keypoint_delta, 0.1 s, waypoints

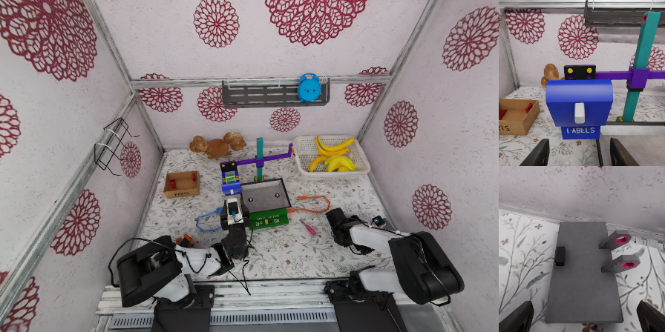R 470 830 330, 82 51 27, 31 1 -95, 90. L -71 678 390, -16 -2 99, 99 -1 16, 54. Camera 881, -1 77 64, 100 2 0

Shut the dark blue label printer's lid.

R499499503502497503504497494 L502497499500492502492495498
